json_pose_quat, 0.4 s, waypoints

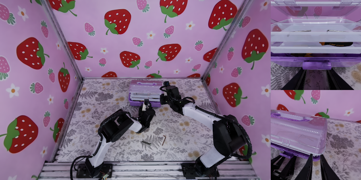R 434 -131 148, 77 17 -61, 20 -98 -1, 19. L 417 -11 51, 95 -7 -30, -7 -100 0, 45. Camera -117 65 880, 64 0 -77, -1 -100 -1
{"right": {"position": [0.434, -0.131, 0.148], "rotation": [0.051, -0.893, -0.089, -0.439], "gripper": 0.019}, "left": {"position": [0.417, -0.011, 0.051], "rotation": [0.021, 0.806, -0.030, 0.591], "gripper": 0.045}}

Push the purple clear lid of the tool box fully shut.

{"right": {"position": [0.420, -0.123, 0.118], "rotation": [0.132, -0.829, -0.221, -0.496], "gripper": 0.004}, "left": {"gripper": 0.032}}
